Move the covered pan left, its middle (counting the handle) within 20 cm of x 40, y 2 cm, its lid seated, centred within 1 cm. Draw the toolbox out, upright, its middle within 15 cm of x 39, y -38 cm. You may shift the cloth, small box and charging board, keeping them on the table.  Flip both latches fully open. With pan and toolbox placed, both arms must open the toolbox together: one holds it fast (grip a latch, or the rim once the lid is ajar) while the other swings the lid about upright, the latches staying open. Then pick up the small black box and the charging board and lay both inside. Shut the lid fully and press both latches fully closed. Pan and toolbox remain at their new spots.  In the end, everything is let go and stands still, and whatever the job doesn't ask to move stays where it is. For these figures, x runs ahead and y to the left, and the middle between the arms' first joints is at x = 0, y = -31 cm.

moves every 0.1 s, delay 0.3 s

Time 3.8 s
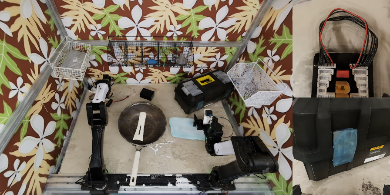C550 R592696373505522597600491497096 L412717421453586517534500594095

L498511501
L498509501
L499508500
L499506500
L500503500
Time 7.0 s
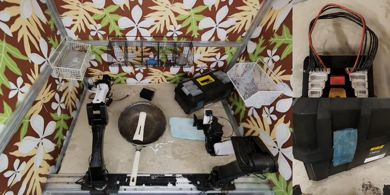C550 R592696373505522597600491497096 L412717423453586518536500593069

L538474532504538500490
L540469539507541499490
L538473537507540500490
L535475534507539500490
L526480528507529500490
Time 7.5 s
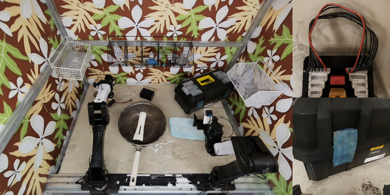C550 R592696373505522597600491497096 L421719427461588526564505577069

L520487521507520500490
L514491515507513500490
L511493512506508500490
L511492509505507500490
L511492506504505500490
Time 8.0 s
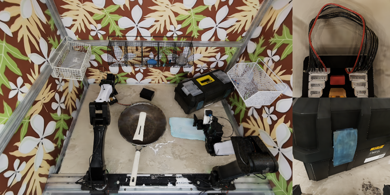C550 R592696373505522597600491497096 L427720434471588538583503555069

L510492506503505500490
L510491503502504500490
L510491503502504500490
L510491503502504500490
L509491503502504500490
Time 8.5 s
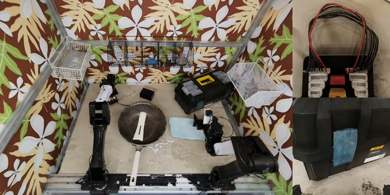C550 R592696373505522597600491497096 L427721435472587541585502553069

L508491503502503499490
L505492502
L501492502
L498492502
L497492503
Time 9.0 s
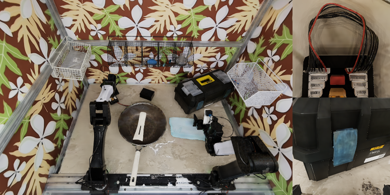C550 R592696373505522597600491497096 L429721435474587542586502550069

L497492503
L497492503
L498492503
L499493503
L499494503
L499496502
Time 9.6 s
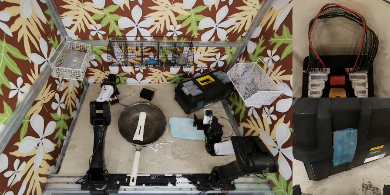C550 R592696373505522597600491497096 L430720435475587542587501549069

L499497502
L499498501
hold
hold
hold
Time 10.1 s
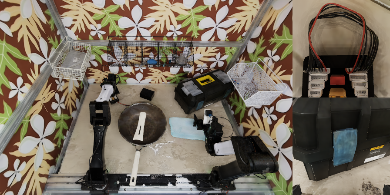C550 R592696373505522597600491497096 L430719436475587543587501549069

hold
L499500500500500501524
L499500500500500501524
L499500500500500501522
L500503500
L500506499
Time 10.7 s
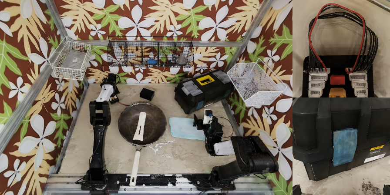C550 R592696373505522597600491497096 L430718436475587543587501549081

L500508498
L503499493
L506490488
L507479484
L508468483
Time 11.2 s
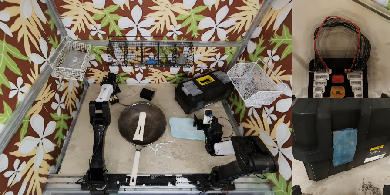C550 R592696373505522597600491497096 L430716437474586544587501550092

L510463480
L511465474496500499500
L516476457494501499500
L520485444493502499500
L524491435493503500500
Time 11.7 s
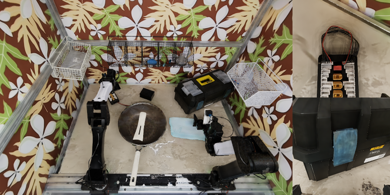C550 R592696373505522597600491497096 L432703434474584548587499549092

L527485443497504500500
L526484447499504500500
L525485447499504499500
L523488445498503499500
L522489445497503500500
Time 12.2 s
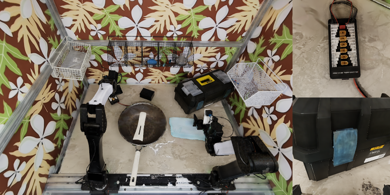C550 R592696373505522597600491497096 L442691410477586545590501544092

L522491446497503500500
L521493444495503500500
L518496443494503500500
L517498443493504501500
L517499440492504502500
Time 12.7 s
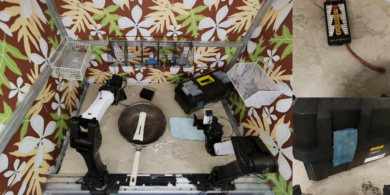C550 R592696373505522597600491497096 L452680391481585550593498538092

L518498437491505502500
L520496430490507502500
L521494423490509502500
L520497423489510503500
L517500426489510504500
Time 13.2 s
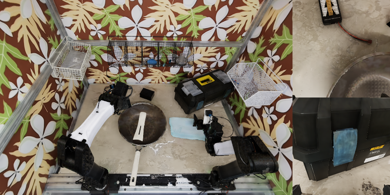C550 R592696373505522597600491497096 L462671370488585552596497528092

L514509431488509505500
L513517434488509507500
L512525437488508507500
L512529441490507507500
L511536445491505507500
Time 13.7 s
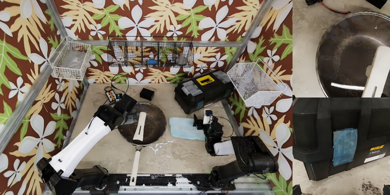C550 R592696373505522597600491497096 L474663344500586551599495509092

L512540448493504507500
L512545451494503506500
L512547453495502506500
L513547455496501505500
L517546457497501503500
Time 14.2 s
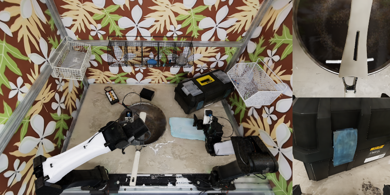C550 R592696373505522597600491497096 L484673322506589545600497492092

L510534473498498503500
L502523488499495504500
L495513500500494504500
L492512501500496505500
L491512500500497507500
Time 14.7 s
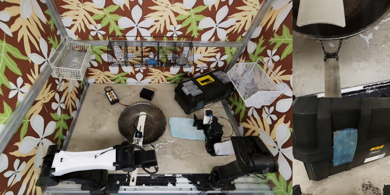C550 R592696373505522597600491497096 L491685307510591541599497484092

L490512500500498507500
L491511500500499507500
L492507500500499506500
L495503500500500504500
L496501500
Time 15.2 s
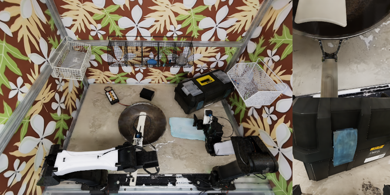C550 R592696373505522597600491497096 L491687307508591541599497488092

L497500500
hold
hold
hold
hold
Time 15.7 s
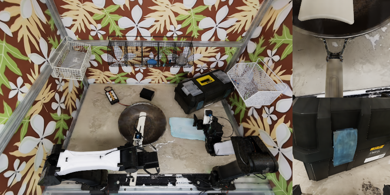C550 R592696373505522597600491497096 L489688307505591542599500489092

hold
L501508503500501499480
L502516507500501499480
L503523511499502499489
L508523512499502497500
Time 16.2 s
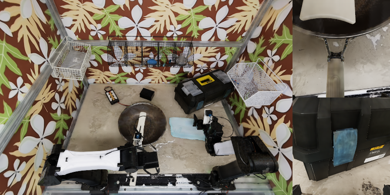C550 R592696373505522597600491497096 L489688307504591542599501489088

L512519510499503496500
L513517508499503495500
L513511505499503495500
L511506502499502496500
L510502500499502496500
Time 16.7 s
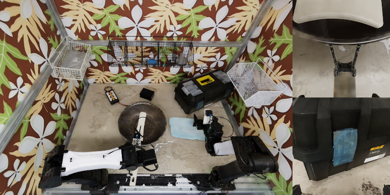C550 R592696373505522597600491497096 L487697311501591542599504489073

L508502499498501497500
L507502499498501498500
L506502498498501498500
L505502499
L504501499
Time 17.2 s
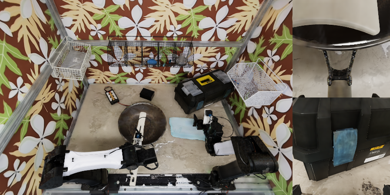C550 R592696373505522597600491497096 L488698312503591542599502487073

L502500499
hold
hold
hold
hold
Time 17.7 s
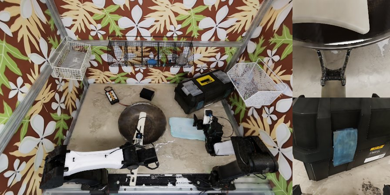C550 R592696373505522597600491497096 L490698311505591541599500487073

L500500500500500500460
L500500500500500500460
L500500500500500500460
L501500500500500500467
L502500500500500499475
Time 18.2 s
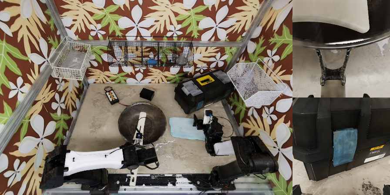C550 R592696373505522597600491497096 L490698311505591541599500487033

L502500500500500499475
L502500500500500499475
R481504486497491499500 L497500500500497499490
R462509473493482498500 L492500500501494499490
R439512475490473497500 L481500500501489499490
R426515485488469496500 L470500500501484499490
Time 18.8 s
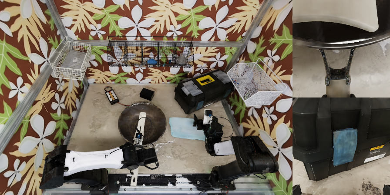C550 R592696373505522597600491497096 L489698311504591541599501487026

R432519501487473495500 L461500501500480500490
R443516512488478495500 L454500503500474500490
R450510523491482496500 L446501505500469502490
R449507527492482497500 L439502507500465504490
R445507532493482497500 L433503508500464506490
